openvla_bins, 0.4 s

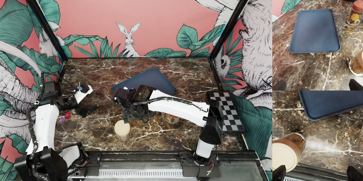R 5 128 753, -3 39 92, 97 -20 12, 93. L -222 51 771, 71 -7 70, 51 74 -44, 93. Camera 871, -2 -55 -83

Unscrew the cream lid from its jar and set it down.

100 149 124 111 127 124 255 135 131 114 126 141 145 255
